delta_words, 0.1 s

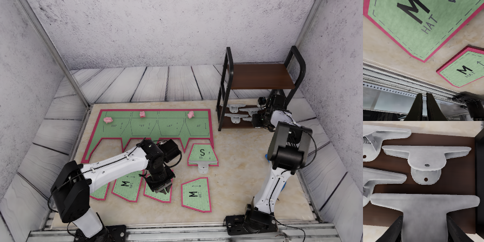R 387 823 634, -3 84 54, 100 0 5, 50. L -87 791 262, 18 95 -27, 83 0 56, 4. Camera 892, -2 79 62, 100 3 0

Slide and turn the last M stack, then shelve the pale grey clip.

R down 7 away 3 tipnear 3 cw 1 close 15 L tipaway 0 close 1
